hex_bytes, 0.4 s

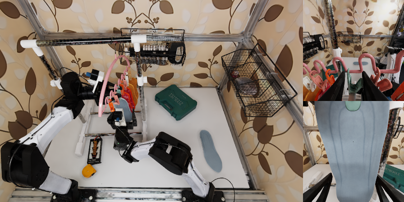R -143 660 478, 1 -14 99, 100 -1 -1, 93. L -142 498 460, 100 0 4, 4 -2 -100, 40. Camera 887, 0 77 64, 100 0 0

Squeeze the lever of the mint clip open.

7FB7FE7FF8008008000007FC80780780080080093A
